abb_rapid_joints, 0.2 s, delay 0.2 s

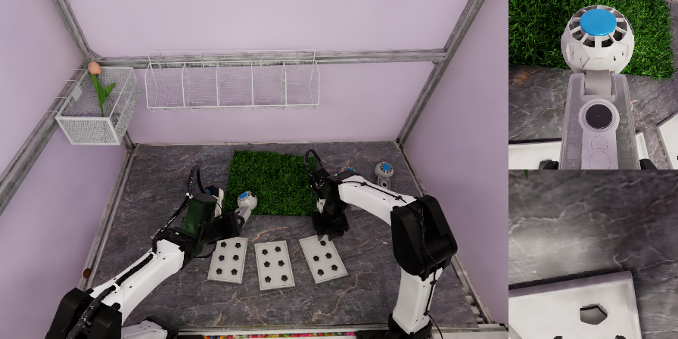R joints 24 111 79 -65 -5 23, 293 -159 39, -15 4 -99, -2 -100 -4, 32. L joints -26 71 40 -11 12 -33, 305 122 125, 56 -49 -67, -12 -84 52, 46. Camera -120 67 878, 64 -1 -77, -2 -100 -1
T_ROB_R: MoveAbsJ [24.1,111.0,78.9,-64.8,-4.8,23.4], vmax, fine, tool0;
T_ROB_R: g_MoveTo 31.7;
T_ROB_L: MoveAbsJ [-25.6,71.2,40.0,-11.2,11.8,-33.5], vmax, fine, tool0;
T_ROB_L: g_MoveTo 46.5;

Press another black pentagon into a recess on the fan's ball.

T_ROB_R: MoveAbsJ [24.3,112.8,78.7,-63.6,-4.4,23.7], vmax, fine, tool0;
T_ROB_L: MoveAbsJ [-26.1,71.5,38.7,-9.1,9.5,-34.7], vmax, fine, tool0;
T_ROB_L: g_MoveTo 0.4;
